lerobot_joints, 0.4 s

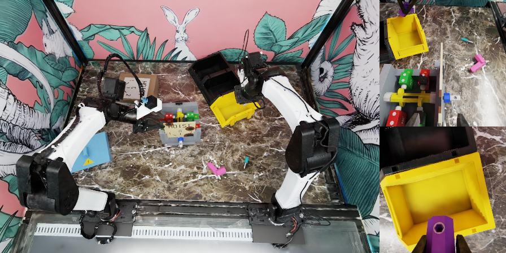R joints 16 107 92 -55 3 4, 423 -198 146, 36 3 -93, 18 -98 4, 25. L joints -9 83 62 -44 55 62, 279 118 201, 8 -86 -51, -100 -9 -1, 37. Camera -97 6 875, 47 1 -88, 2 -100 0
{"right_j1.pos": 16.0, "right_j2.pos": 106.6, "right_j3.pos": 92.4, "right_j4.pos": -54.8, "right_j5.pos": 3.2, "right_j6.pos": 4.1, "right_grip.pos": 27, "left_j1.pos": -8.7, "left_j2.pos": 82.5, "left_j3.pos": 62.2, "left_j4.pos": -44.5, "left_j5.pos": 55.3, "left_j6.pos": 61.8, "left_grip.pos": 39}

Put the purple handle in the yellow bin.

{"right_j1.pos": 13.3, "right_j2.pos": 124.1, "right_j3.pos": 110.2, "right_j4.pos": -65.2, "right_j5.pos": -0.2, "right_j6.pos": -0.8, "right_grip.pos": 0, "left_j1.pos": -8.7, "left_j2.pos": 82.5, "left_j3.pos": 62.2, "left_j4.pos": -44.5, "left_j5.pos": 55.3, "left_j6.pos": 61.8, "left_grip.pos": 38}
